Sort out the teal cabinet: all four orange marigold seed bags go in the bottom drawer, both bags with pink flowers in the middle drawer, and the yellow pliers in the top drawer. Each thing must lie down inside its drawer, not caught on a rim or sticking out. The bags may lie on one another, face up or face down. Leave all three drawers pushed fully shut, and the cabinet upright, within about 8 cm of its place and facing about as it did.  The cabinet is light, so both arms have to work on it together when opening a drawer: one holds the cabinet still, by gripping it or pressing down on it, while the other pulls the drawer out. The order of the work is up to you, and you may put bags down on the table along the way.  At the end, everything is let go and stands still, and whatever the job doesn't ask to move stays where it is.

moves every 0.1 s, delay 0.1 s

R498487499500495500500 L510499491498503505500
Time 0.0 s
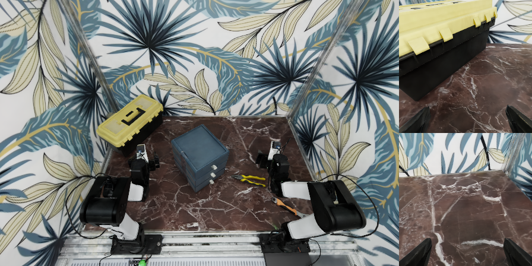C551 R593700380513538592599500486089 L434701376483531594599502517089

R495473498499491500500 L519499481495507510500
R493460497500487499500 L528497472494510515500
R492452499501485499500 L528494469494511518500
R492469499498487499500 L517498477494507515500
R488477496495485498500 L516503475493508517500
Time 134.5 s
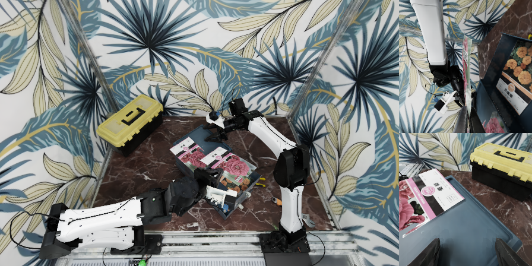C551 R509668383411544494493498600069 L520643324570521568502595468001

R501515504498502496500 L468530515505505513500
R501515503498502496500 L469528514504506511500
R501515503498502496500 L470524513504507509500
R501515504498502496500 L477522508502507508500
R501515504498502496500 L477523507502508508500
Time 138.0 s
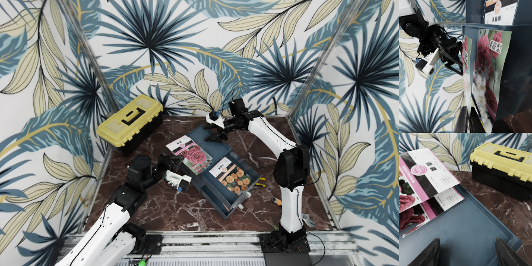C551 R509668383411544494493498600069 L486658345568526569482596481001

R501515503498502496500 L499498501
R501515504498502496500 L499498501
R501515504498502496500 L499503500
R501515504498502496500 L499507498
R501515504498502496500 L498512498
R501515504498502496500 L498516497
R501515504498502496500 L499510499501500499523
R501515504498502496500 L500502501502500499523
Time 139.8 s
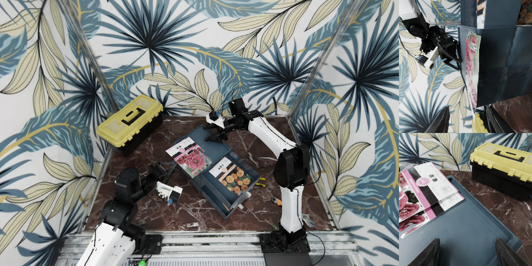C551 R509668383411544494493498600069 L479660335568526569482597482044

R501515504498502496500 L534505476479512511508
R501515504498502496500 L532513481476508513505
R501515503498502496500 L531516486476505515507
R501515503498502496500 L532514488477503516505
R501515504498502496500 L532511493479500517507
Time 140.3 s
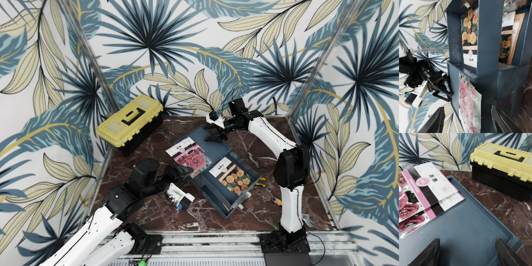C551 R509668383411544494493498600069 L495659326575549544463587466055

R501515504498502496500 L533510496481499518505
R501515504498502496500 L531510501484497519506
R501515503498502496500 L529510504486495520500
R501515504498502496500 L526509506489494519500
R501515504498502496500 L525508508490494519500
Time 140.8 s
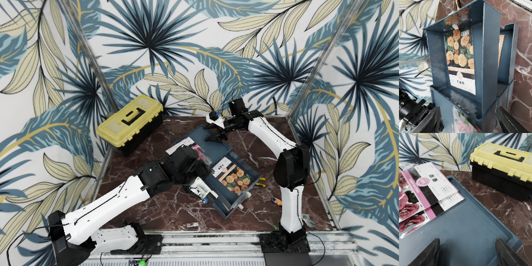C551 R509668383411544494493498600069 L512662325562573528443567452064

R501515503498502496500 L522510509491494519500
R501515503498502496500 L520511509492494519500
R501515504498502496500 L517511506492494518506
R501515504498502496500 L515511505492495518506
R501515504498502496500 L512513504492495518505
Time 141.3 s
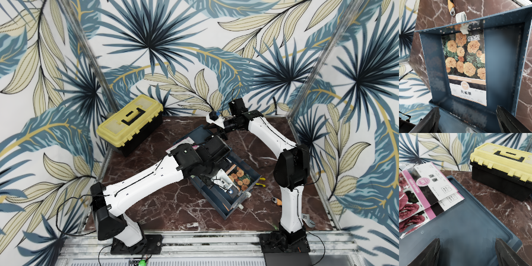C551 R509668383411544494493498600069 L526662330546586523434551445068

R501515504498502496500 L510517504491496518500
R501515504498502496500 L506526504488497519500
R501515504498502496500 L503531504486498519500
R501515503498502496500 L497528501488498516500
R501515503498502496500 L493528497489499513500
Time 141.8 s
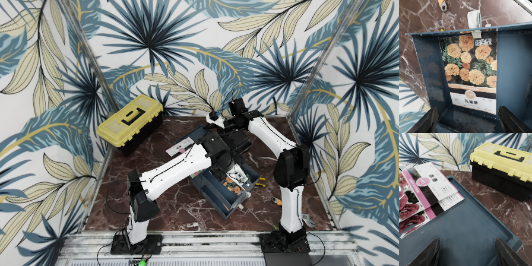C551 R509668383411544494493498600069 L534665333532593517428536441071

R501515504498502496500 L489525496490499510500
R501515504498502496500 L492522498491499507500
R501515504498502496500 L496521500492499506500
R501515504498502496500 L497522499493500505500
R501515503498502496500 L497521498494500505500
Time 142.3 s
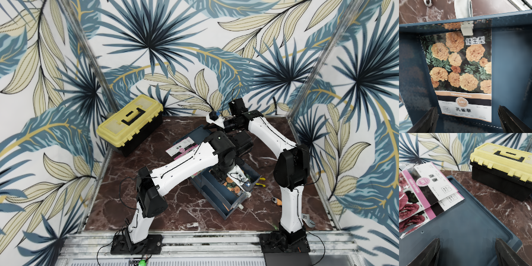C551 R509668383411544494493498600069 L533673334523597510426524437071

R501515504498502496500 L497519497495500504500
R501515504498502496500 L498521498495500503500
R501515503498502496500 L498521498496500503500
R501515504498502496500 L498518499496500502500
R501515504498502496500 L498512499497500502500
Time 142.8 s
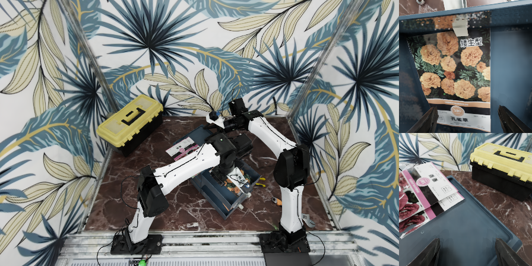C551 R509668383411544494493498600069 L533677334520598507425520437071

R501515504498502496500 L498509499497500501500
R501515504498502496500 L498507499497500502500
R501515503498502496500 L497507498497500502500
R501515504498502496500 L496507498497500502500
R501515504498502496500 L496507498497500502500
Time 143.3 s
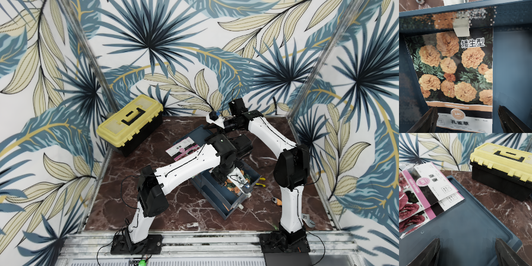C551 R509668383411544494493498600069 L533678334521598507425521437071

R501515504498502496500 L496507498497500502500
R501515504498502496500 L497506498498500502500
R501515503498502496500 L498505498
R501515504498502496500 L498504498
R501515504498502496500 L499503499
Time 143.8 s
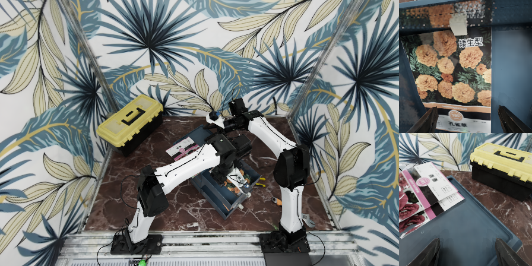C551 R509668383411544494493498600069 L533679334520598506425519436071

R501515504498502496500 L499503499
R501515504498502496500 L500503499
R501515503498502496500
R501515504498502496500
R501515504498502496500
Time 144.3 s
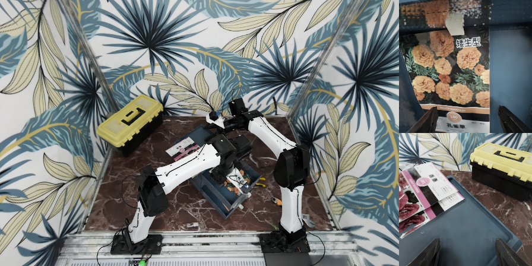C551 R509668383411544494493498600069 L532680333519598505425518436071

R501515504498502496500
R501515503498502496500 L500504500
R501515504498502496500 L499508499
R501515504498502496500 L500509499
R501515503498502496500 L502503501
R501515503498502496500 L505498503502500496500
R501515504498502496500 L505501503502500496500
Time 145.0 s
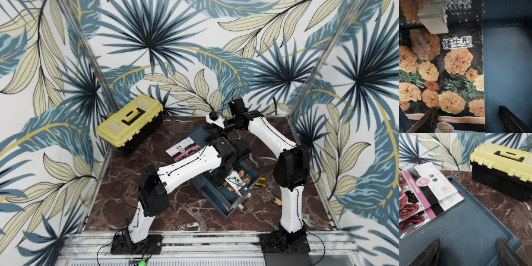C551 R509668383411544494493498600069 L531684332516599503425514436071

R501515504498502496500 L505503503502500496500
R501515504498502496500 L506505504502500497500
R501515504498502496500 L506505504
R501515504498502496500 L506505504
R501515504498502496500 L506505504
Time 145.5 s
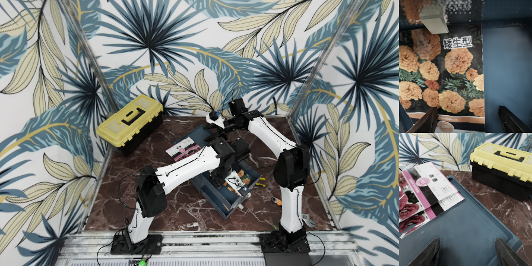C551 R509668383411544494493498600069 L531684332517598504425516436071

R501515504498502496500 L506506504
R501515504498502496500 L506505504
R501515504498502496500 L506506504
R501515504498502496500 L506506504
R501515503498502496500 L506506504
R501515504498502496500 L506505504
R501515504498502496500 L506505504
R501515503498502496500 L506506504
R501515503498502496500 L506506504
R501515504498502496500 L506506504
R501515504498502496500 L506506504
R501515504498502496500 L506506504
R501515504498502496500 L504504502
R501515504498502496500 L502503501
R501515504498502496500 L503502502
R501515503498502496500 L504502502
R501515504498502496500 L507502505
R501515504498502496500 L509502507
R501515504498502496500 L512502509
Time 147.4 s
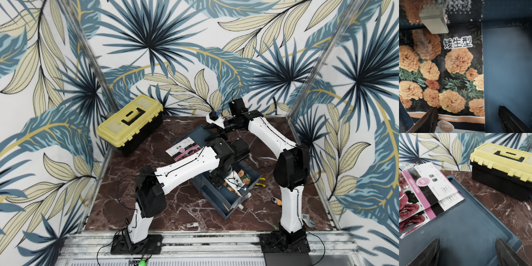C551 R509668383411544494493498600069 L531684332518598504425516436071

R501515503498502496500 L514501511
R501515504498502496500 L515501512
R501515504498502496500 L514502512
R501515504498502496500 L511502511
R501515504498502496500 L510502511
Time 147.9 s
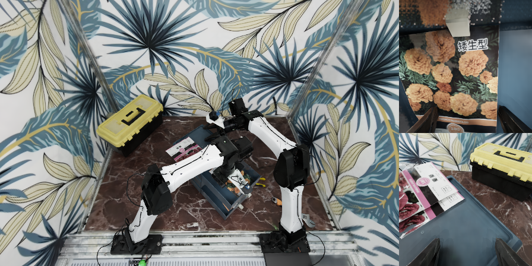C551 R509668383411544494493498600069 L534684334518598504424516436071

R501515504498502496500 L511502511
R501515503498502496500 L511502512
R501515504498502496500 L509502510
R501515504498502496500 L506502508
R501515504498502496500 L505502508
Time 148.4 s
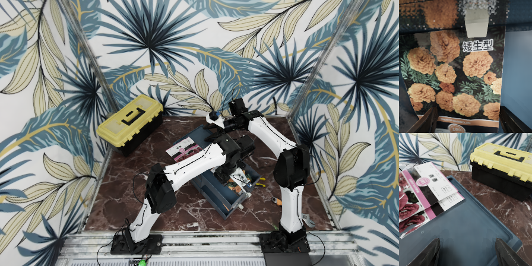C551 R509668383411544494493498600069 L536684336518598504424516437071

R501515504498502496500 L506502508
R501515503498502496500 L505502507
R501515504498502496500 L505502506
R501515504498502496500 L503502505
R501515504498502496500 L503502504
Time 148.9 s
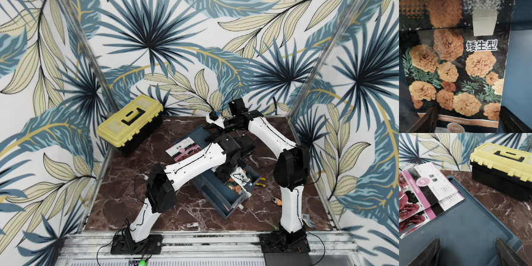C551 R509668383411544494493498600069 L537684336518598504425516436071

R501515504498502496500 L503502504
R501515504498502496500 L503502504
R501515504498502496500 L503502504
R501515503498502496500 L503502504
R501515504498502496500 L503502504
R501515504498502496500 L503502504
R501515504498502496500 L503502504
R501515504498502496500 L503502504
R501515504498502496500 L503501504
R501515503498502496500 L503500504502500498500
R501515504498502496500 L503499504503500497500
R501515504498502496500 L504498504503500497500
R501515504498502496500 L504497505504500496500
R501515504498502496500 L504496505504500496500
R501515504498502496500 L504495505505500495500
R501515503498502496500 L504495505505500495500
R501515504498502496500 L505494505505500494500
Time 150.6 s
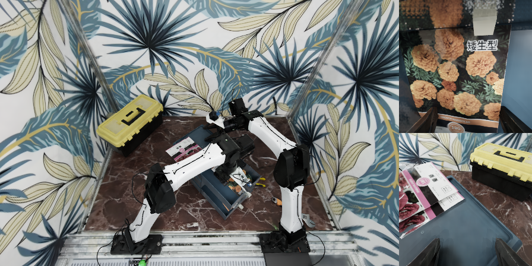C551 R509668383411544494493498600069 L537683336520598504425518436071

R501515504498502496500 L505493504506500494500
R501515504498502496500 L505492504507500493500
R501515504498502496500 L504492504508500491500
R501515504498502496500 L504491504509500490500
R501515504498502496500 L504491504510500490500
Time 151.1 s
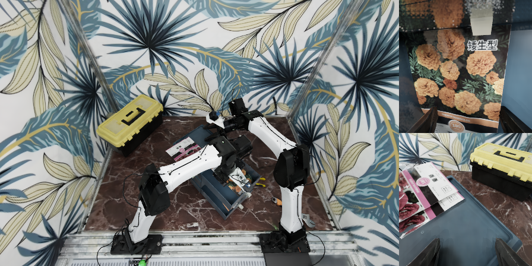C551 R509668383411544494493498600069 L536683336525596508426525437071

R501515504498502496500 L504491504510500491500
R501515504498502496500 L504491504510500491500
R501515503498502496500 L504490504510500491500
R501515504498502496500 L504490503511500491500
R501515504498502496500 L504490503511500491500
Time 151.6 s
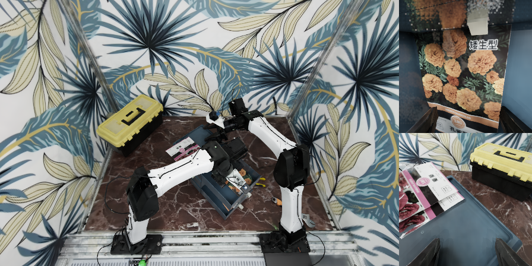C551 R509668383411544494493498600069 L536682336534593514429536439071

R501515503498502496500 L504489503511500491500
R501515503498502496500 L504489503511500491500
R501515504498502496500 L504489503511500491500
R501515504498502496500 L504488503511500490500
R501515504498502496500 L504488503510500490500
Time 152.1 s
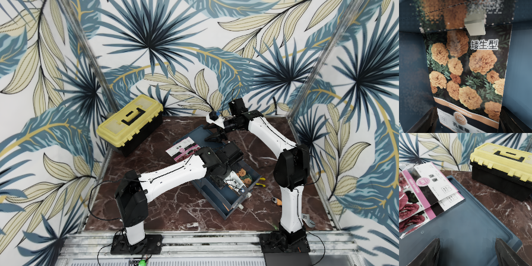C551 R509668383411544494493498600069 L536681336542588522433547443071

R501515503498502496500 L503488503511500490500
R501515503498502496500 L503487503511500490500
R501515504498502496500 L503485503513499489493
R501515504498502496500 L503484502513498489493
R501515504498502496500 L498482497513498490493
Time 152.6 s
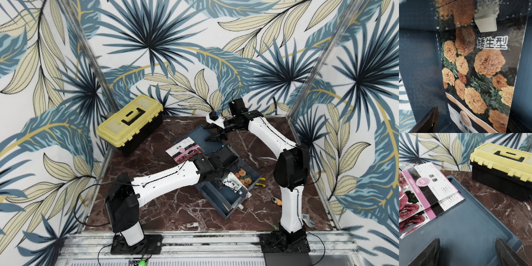C551 R509668383411544494493498600069 L537680338552580532439560448067

R501515504498502496500 L496479495512498491500
R501515504498502496500 L495477494512498490492
R501515503498502496500 L496473494513498489494
R501515504498502496500 L497470493513499487489
R501515503498502496500 L498465493514499486492
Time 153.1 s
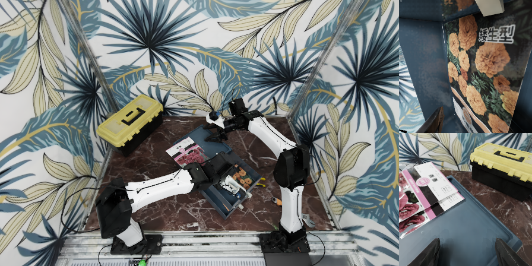C551 R509668383411544494493498600069 L536680339556570544447571455055

R501515504498502496500 L500465494513500484483
R501515504498502496500 L500468495512500485487
R501515504498502496500 L500475495508500490482
R501515504498502496500 L500482495504500496488
R501515504498502496500 L500486494501499501485
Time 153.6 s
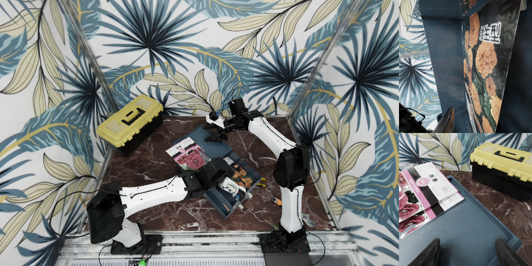C551 R509668383411544494493498600069 L537676339564557552457582463029

R501515504498502496500 L500489495498499503490
R501515504498502496500 L500489495498499503495
R501515504498502496500 L498488494
R501515504498502496500 L496487493
R501515503498502496500 L497487492
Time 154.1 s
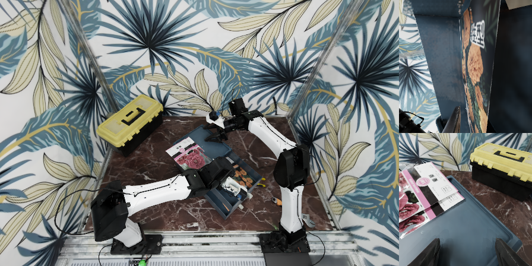C551 R509668383411544494493498600069 L538677340561560553454580462017

R501515503498502496500 L497486492
R501515504498502496500 L498486492
R501515504498502496500 L498486493
R501515504498502496500 L499486494
R501515504498502496500 L499487495
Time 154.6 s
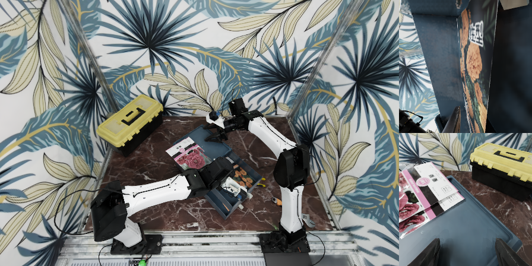C551 R509668383411544494493498600069 L537676339559561553453579461017

R501515504498502496500 L500490498
R501515503498502496500 L500493501
R501515504498502496500 L501497502
R501515504498502496500 L501499502
R501515503498502496500
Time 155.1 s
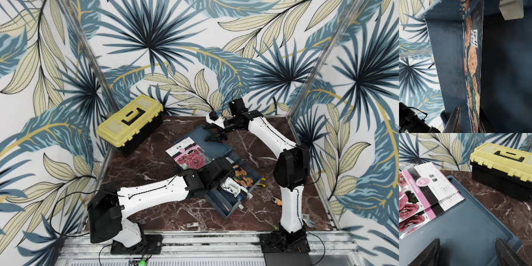C551 R509668383411544494493498600069 L537673338560560552454580462017

R501515504498502496500
R501515504498502496500
R501515503498502496500
R501515504498502496500
R501515504498502496500
R501515504498502496500 L501499500500500500483
R501515504498502496500 L501500500500500500483
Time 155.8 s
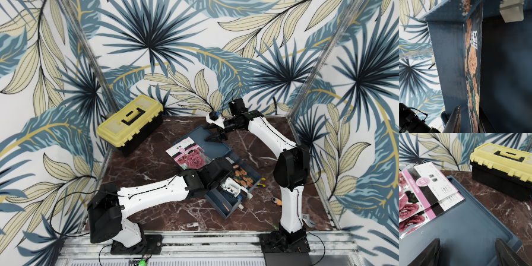C551 R509668383411544494493498600069 L537674338561560552454580462011

R501515503498502496500 L502498501
R501515503498502496500 L502497502
R501515503498502496500 L502497502
R501515504498502496500 L502498502
R501515504498502496500 L498497501500499497499
R501515504498502496500 L494497501499498495499
R501515504498502496500 L491496499498496492499
R501515503498502496500 L488495497497494490499
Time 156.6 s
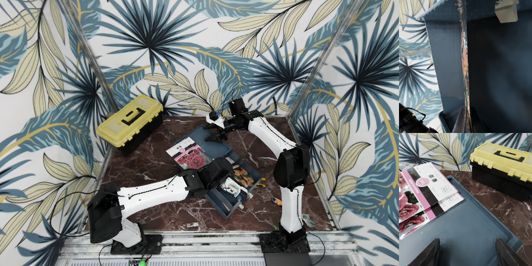C551 R509668383411544494493498600069 L537674337561560552455580460002

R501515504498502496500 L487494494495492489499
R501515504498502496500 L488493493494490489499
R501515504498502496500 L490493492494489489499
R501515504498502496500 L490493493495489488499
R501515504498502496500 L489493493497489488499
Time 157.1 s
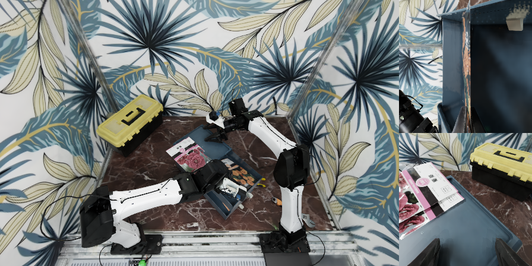C551 R509668383411544494493498600069 L535670335565555553469583453001

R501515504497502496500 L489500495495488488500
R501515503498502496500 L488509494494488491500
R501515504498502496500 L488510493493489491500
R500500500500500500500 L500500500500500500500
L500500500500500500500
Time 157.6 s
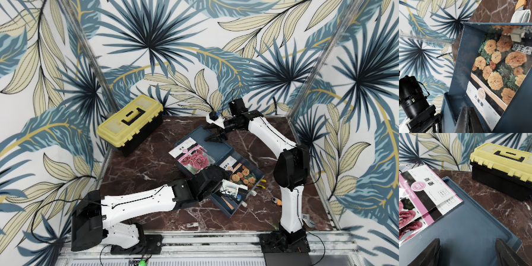C551 R509668383411544494493498600069 L534666333568545558488585448000

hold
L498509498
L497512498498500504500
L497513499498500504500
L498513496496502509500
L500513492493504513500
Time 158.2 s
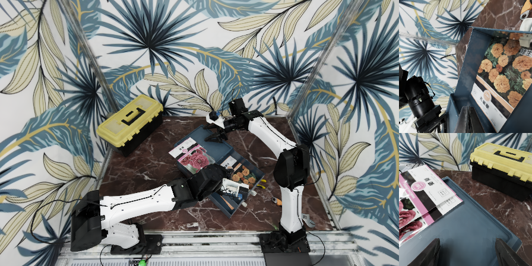C551 R509668383411544494493498600069 L535663333569542559490586449000

L502513488490507518500
L501517485488508521500
L498524483487509525500
L495530481485510527500
L494531479484511528500
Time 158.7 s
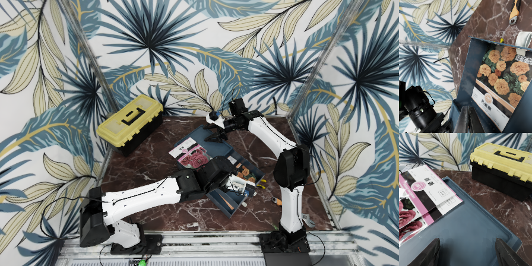C551 R509668383411544494493498600069 L539659332567555551477580444000

L492530477484511529500
L491529476483511528500
L489529475483511528500
L488529474482510528500
L487529474482510528500
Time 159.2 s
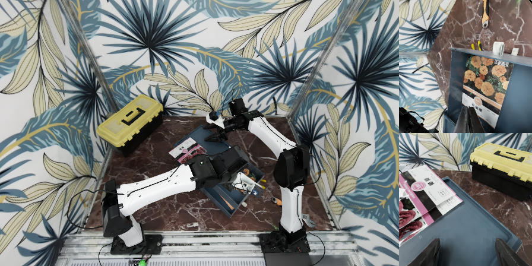C551 R509668383411544494493498600069 L543659328557575534455563437000

L486529474481509528500
L484529474481509527500
L481537473482508526500
L479544473483508525500
L477550475486506522500
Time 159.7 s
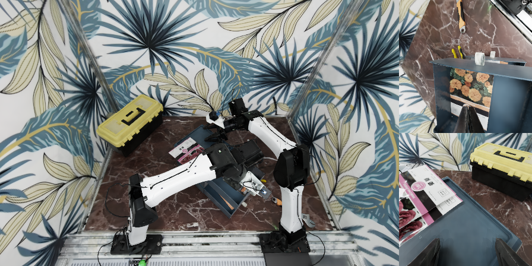C551 R509668383411544494493498600069 L545663324543589517439542433000

L479549480489505517500
L481548483492504513500
L483546486494503510500
L485533486496503506500
L485523486497502503500
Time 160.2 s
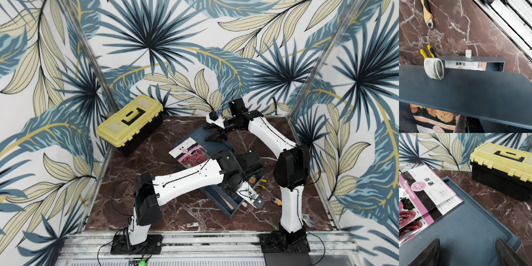C551 R509668383411544494493498600069 L541680320528596508432525431000

L483510484498502501500
L481503482
L479500482498503502500
L478502483497503503500
L476505484497502504500
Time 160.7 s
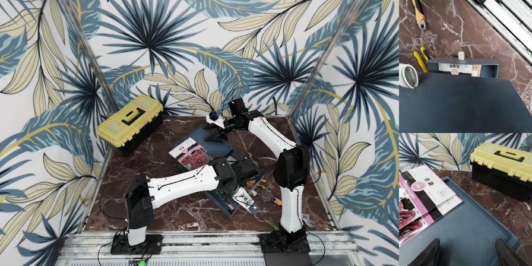C551 R509668383411544494493498600069 L538683316531595508432528433000

L474506484497503505500
L471507482496503506500
L468509479495503508500
L465512478495504510500
L464514478494504511500
